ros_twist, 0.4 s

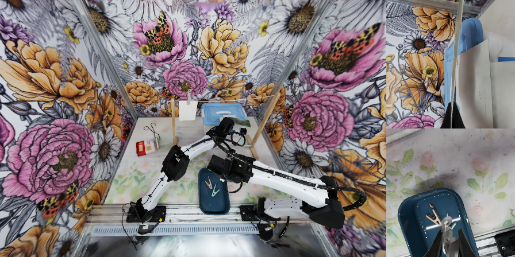R 163 -110 166, 37 -6 -93, -31 -95 -6, 19. L 485 -199 223, 82 -53 -23, -26 2 -96, 2. Camera -67 58 795, 65 -1 -76, -1 -100 0

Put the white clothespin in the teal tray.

right_twist: {linear: {x: -0.060, y: 0.043, z: -0.084}, angular: {x: 0.08, y: 0.26, z: 0.04}}
right_gripper: {position: 0.015}
left_twist: {linear: {x: 0.012, y: 0.021, z: 0.001}, angular: {x: 0.36, y: -0.24, z: 0.18}}
left_gripper: {position: 0.000}
